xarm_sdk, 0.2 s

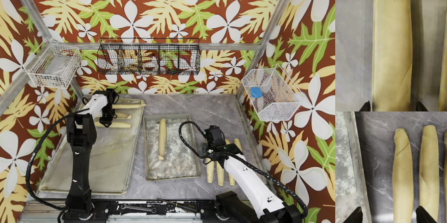R 247 -262 123, 48 -4 -88, -10 -100 0, 54. L 472 313 32, -1 24 -97, 100 -5 -2, 49. Camera -118 -57 881, 63 0 -78, 0 -100 0
right.set_servo_cartesian([246.5, -261.7, 122.5, -179.8, -28.6, -5.7])
right.set_gripper_position(489)
left.set_servo_cartesian([472.4, 313.2, 31.9, -178.5, -13.9, 86.8])
left.set_gripper_position(440)

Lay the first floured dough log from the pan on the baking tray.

right.set_servo_cartesian([246.8, -260.7, 123.2, -179.6, -28.9, -5.7])
right.set_gripper_position(476)
left.set_servo_cartesian([470.5, 312.4, 20.7, -177.5, -13.4, 86.6])
left.set_gripper_position(454)
